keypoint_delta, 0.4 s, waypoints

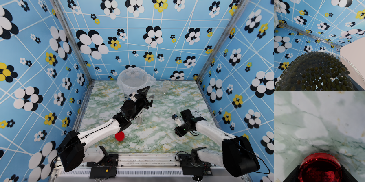R 327 867 313, -10 98 16, 84 0 54, 62. L 77 529 425, 63 -12 77, -40 -90 18, 74. Camera 881, 0 77 64, 100 0 0

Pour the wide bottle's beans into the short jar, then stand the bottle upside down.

R501480504473499482523500516 L505473528561552460511483470
